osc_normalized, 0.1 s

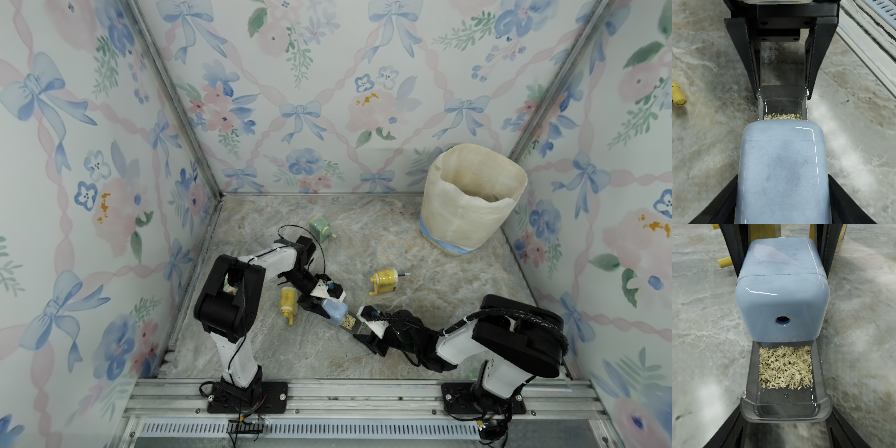R 177 2 22, 40 75 -53, 88 -47 -1, 53. L 225 93 64, -34 -63 -70, -88 47 0, 54. Camera -123 75 882, 63 0 -78, 0 -100 0

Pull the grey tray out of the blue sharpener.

[-0.034, -0.066, -0.013, -0.047, 0.027, -0.001, 0.17, 0.000, 0.000, 0.000, 0.000, 0.000, 0.000, 0.15]
